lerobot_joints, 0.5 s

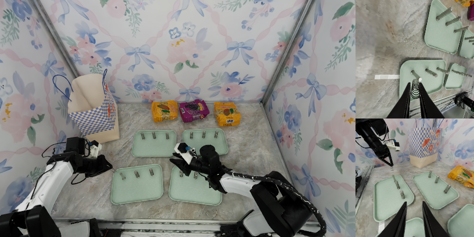R joints 33 83 28 38 -29 -8, 282 -25 151, 43 86 -26, 89 -45 -2, 30. L joints 9 73 50 -49 25 -8, 268 277 112, 33 -36 -87, 16 -89 43, 16. Camera -103 -56 878, 64 1 -76, -3 -100 -3
{"right_j1.pos": 32.9, "right_j2.pos": 82.9, "right_j3.pos": 28.0, "right_j4.pos": 37.8, "right_j5.pos": -28.9, "right_j6.pos": -8.3, "right_grip.pos": 32, "left_j1.pos": 9.1, "left_j2.pos": 72.6, "left_j3.pos": 49.6, "left_j4.pos": -49.0, "left_j5.pos": 24.5, "left_j6.pos": -8.3, "left_grip.pos": 18}

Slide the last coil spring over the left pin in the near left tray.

{"right_j1.pos": 32.9, "right_j2.pos": 82.9, "right_j3.pos": 28.0, "right_j4.pos": 38.0, "right_j5.pos": -28.9, "right_j6.pos": -8.3, "right_grip.pos": 33, "left_j1.pos": 7.5, "left_j2.pos": 70.8, "left_j3.pos": 45.9, "left_j4.pos": -45.0, "left_j5.pos": 22.5, "left_j6.pos": -13.4, "left_grip.pos": 0}
